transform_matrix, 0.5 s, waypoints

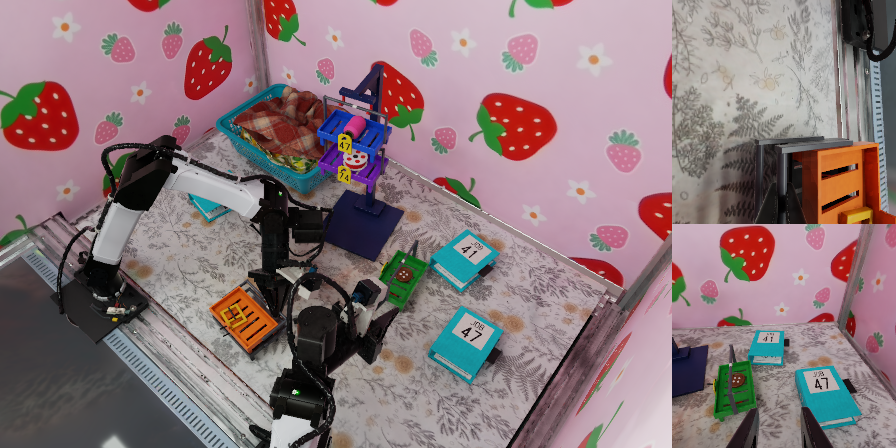R 252 -274 228, 98 -9 -17, -10 -100 0, 29. L 187 -46 62, -52 -44 -73, -83 6 55, 6. Camera -173 -534 1025, 49 43 -76, 65 -76 -1
right matrix: 0.170 -0.095 0.981 0.252 -0.015 -0.995 -0.094 -0.274 0.985 0.002 -0.171 0.228; gripper: 0.029
left matrix: 0.201 -0.832 -0.518 0.187 -0.894 0.060 -0.444 -0.046 0.400 0.552 -0.731 0.062; gripper: 0.006

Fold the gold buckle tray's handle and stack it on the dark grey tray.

right matrix: 0.171 -0.095 0.981 0.252 -0.015 -0.995 -0.094 -0.273 0.985 0.001 -0.171 0.228; gripper: 0.030
left matrix: 0.212 -0.825 -0.523 0.186 -0.898 0.047 -0.437 -0.045 0.385 0.563 -0.732 0.059; gripper: 0.059
